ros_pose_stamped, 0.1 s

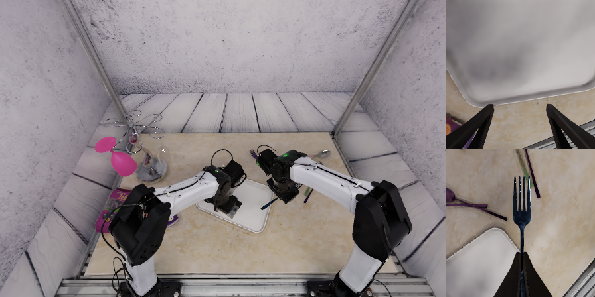R 307 -168 110, 15 -26 -95, -85 -52 1, 5. L 278 66 72, 11 -8 -99, -56 -83 0, 79. Camera -60 63 800, 66 0 -75, 0 -100 -1
right_pose: {position: {x: 0.3075, y: -0.1679, z: 0.1104}, orientation: {x: 0.862, y: -0.483, z: 0.132, w: 0.078}}
right_gripper: {position: 0.0046}
left_pose: {position: {x: 0.2779, y: 0.0655, z: 0.0722}, orientation: {x: 0.953, y: -0.294, z: 0.067, w: 0.020}}
left_gripper: {position: 0.0788}

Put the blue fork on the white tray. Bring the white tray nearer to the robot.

right_pose: {position: {x: 0.3073, y: -0.1682, z: 0.1104}, orientation: {x: 0.862, y: -0.482, z: 0.132, w: 0.079}}
right_gripper: {position: 0.0000}
left_pose: {position: {x: 0.2743, y: 0.0807, z: 0.0655}, orientation: {x: 0.971, y: -0.240, z: 0.019, w: 0.010}}
left_gripper: {position: 0.0843}
